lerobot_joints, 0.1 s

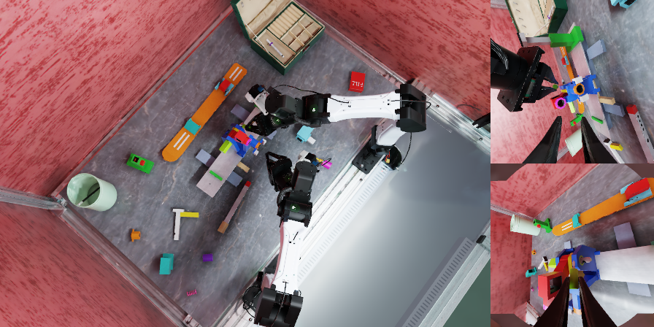R joints 35 92 69 -20 -5 51, 365 -32 176, 56 48 -68, -4 -80 -60, 11. L joints -63 77 56 -20 -34 68, 249 14 195, 78 -30 -55, -48 28 -83, 25. Camera 149 255 1323, 13 -16 -98, -77 -64 0
{"right_j1.pos": 35.3, "right_j2.pos": 91.5, "right_j3.pos": 69.1, "right_j4.pos": -20.0, "right_j5.pos": -5.0, "right_j6.pos": 51.2, "right_grip.pos": 12, "left_j1.pos": -63.3, "left_j2.pos": 77.3, "left_j3.pos": 55.7, "left_j4.pos": -20.4, "left_j5.pos": -34.4, "left_j6.pos": 67.8, "left_grip.pos": 28}

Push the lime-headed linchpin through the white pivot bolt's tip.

{"right_j1.pos": 35.4, "right_j2.pos": 93.0, "right_j3.pos": 68.5, "right_j4.pos": -22.0, "right_j5.pos": -4.8, "right_j6.pos": 51.2, "right_grip.pos": 0, "left_j1.pos": -63.3, "left_j2.pos": 77.3, "left_j3.pos": 55.7, "left_j4.pos": -20.4, "left_j5.pos": -34.4, "left_j6.pos": 67.8, "left_grip.pos": 28}
